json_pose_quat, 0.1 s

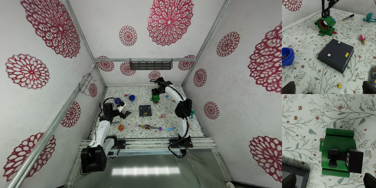R 481 -124 165, 40 18 -90, 28 -96 -7, 93. L 262 188 187, 52 -77 -37, -83 -56 0, 93. Camera -137 65 878, 65 -1 -76, -2 -100 0
{"right": {"position": [0.481, -0.124, 0.165], "rotation": [0.065, -0.966, -0.128, -0.214], "gripper": 0.093}, "left": {"position": [0.262, 0.188, 0.187], "rotation": [0.261, 0.732, -0.389, 0.495], "gripper": 0.093}}

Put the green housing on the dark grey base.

{"right": {"position": [0.496, -0.131, 0.156], "rotation": [0.017, -0.981, -0.087, -0.175]}, "left": {"position": [0.262, 0.188, 0.188], "rotation": [0.260, 0.732, -0.389, 0.496]}}
